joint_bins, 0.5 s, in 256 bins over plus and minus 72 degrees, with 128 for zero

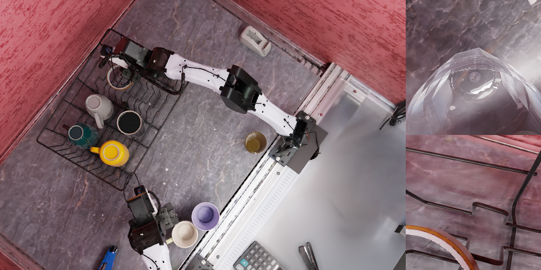R joints 14 139 125 -38 -3 -3, 599 -143 100, 58 20 -79, 32 -95 0, 22. L joints -29 77 56 -61 0 1, 211 186 104, 12 -7 -99, -50 -87 1, 94. Camera 138 38 1352, 9 -12 -99, -80 -60 0

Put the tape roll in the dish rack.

127 119 130 114 127 128 64 127 131 123 136 127 127 255
